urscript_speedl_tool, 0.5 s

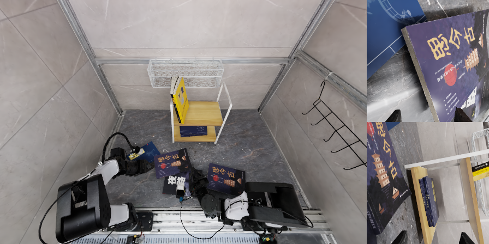R 45 678 240, -39 9 92, 19 -97 18, 48. L -192 740 289, 65 71 29, 74 -67 -3, 53. Camera 801, 0 76 65, 100 0 0

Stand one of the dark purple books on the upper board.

speedl(in_tool([0.000, 0.000, 0.000, 0.00, 0.00, 0.00]), a=5) # right
rq_move(121) # right
speedl(in_tool([-0.017, -0.020, 0.008, -0.24, -0.04, -0.27]), a=5) # left
rq_move(110) # left
